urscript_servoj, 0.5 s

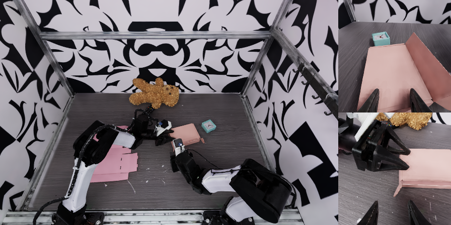R joints 47 83 19 32 23 15, 279 -99 74, 81 30 -51, 34 -94 -1, 43. L joints -32 132 71 37 47 21, 390 -84 54, 13 -94 -31, -99 -13 -2, 45. Camera -120 -52 878, 63 -2 -78, -1 -100 1
servoj([0.8276, 1.4538, 0.3276, 0.5499, 0.4000, 0.2658]) # right
rq_move(139) # right
servoj([-0.5662, 2.3037, 1.2314, 0.6452, 0.8142, 0.3622]) # left
rq_move(133) # left

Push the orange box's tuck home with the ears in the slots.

servoj([0.8009, 1.5608, 0.3788, 0.5884, 0.4238, 0.2752]) # right
rq_move(136) # right
servoj([-0.5633, 2.3097, 1.2178, 0.6172, 0.8094, 0.3578]) # left
rq_move(135) # left
